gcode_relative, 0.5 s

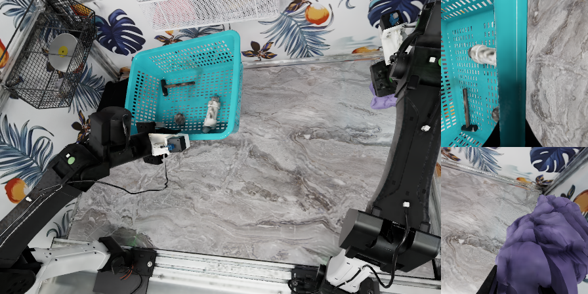R 440 -412 303, 63 -4 -78, 18 -97 19, 35. L 313 86 268, 60 -46 -66, -76 -7 -64, 11. Camera 12 -210 843, 41 26 -88, 11 -97 -24

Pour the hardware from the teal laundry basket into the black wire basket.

T1 G91 G1 X0.0 Y0.0 Z0.0 A0.0 B0.0 C0.0 S30.9
T2 G91 G1 X39.9 Y59.8 Z66.9 A-7.6 B-7.5 C2.3 S0.0
